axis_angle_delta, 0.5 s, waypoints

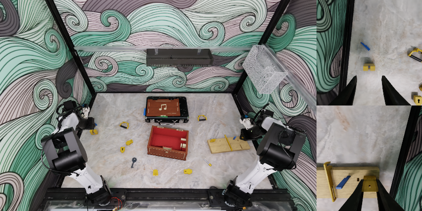R 316 -475 44, 24 4 -97, 11 -99 -1, 27. L 362 462 103, 42 4 -91, 9 -100 0, 54. Camera -139 40 871, 65 1 -76, 0 -100 0

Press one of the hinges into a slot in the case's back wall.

right position: 0.2 -0.1 2.6; rotation: -0.25 -0.60 -0.76 0.4; gripper: 0.0
left position: -0.1 0.0 0.0; rotation: 0.79 0.33 0.52 0.1; gripper: 5.2
